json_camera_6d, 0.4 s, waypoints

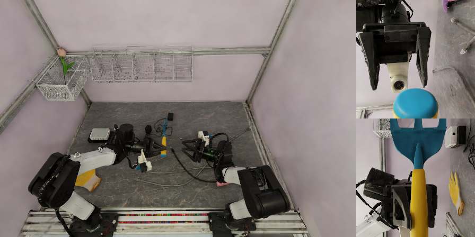R 32 133 789, -94 -26 23, 0 65 76, 61. L -72 146 786, 98 14 11, -18 64 75, 23. Camera 878, -1 -64 -77
{"right": {"position": [0.032, 0.133, 0.789], "rotation": [0.346, -0.712, 0.611, 0.003, 0.652, 0.758], "gripper": 0.061}, "left": {"position": [-0.072, 0.146, 0.786], "rotation": [-0.034, 0.757, -0.653, -0.176, 0.639, 0.749], "gripper": 0.023}}

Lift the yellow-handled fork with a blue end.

{"right": {"position": [0.030, 0.132, 0.789], "rotation": [0.346, -0.711, 0.612, 0.002, 0.653, 0.758], "gripper": 0.060}, "left": {"position": [-0.073, 0.146, 0.784], "rotation": [-0.035, 0.754, -0.656, -0.178, 0.641, 0.747], "gripper": 0.000}}
